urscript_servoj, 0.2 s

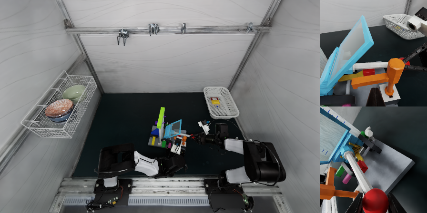R joints -1 83 23 7 -60 1, 264 -166 81, 34 86 -39, 50 -52 -70, 31. L joints -81 103 41 35 -56 -22, 205 -65 117, 91 -35 -25, -36 -93 -1, 0. Camera -134 37 862, 65 1 -76, 0 -100 -1
servoj([-0.0180, 1.4419, 0.4041, 0.1149, -1.0400, 0.0162]) # right
rq_move(171) # right
servoj([-1.4102, 1.7924, 0.7229, 0.6152, -0.9793, -0.3815]) # left
rq_move(255) # left

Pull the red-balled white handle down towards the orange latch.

rq_move(187) # right
servoj([-1.4089, 1.7927, 0.7200, 0.6288, -0.9800, -0.3763]) # left
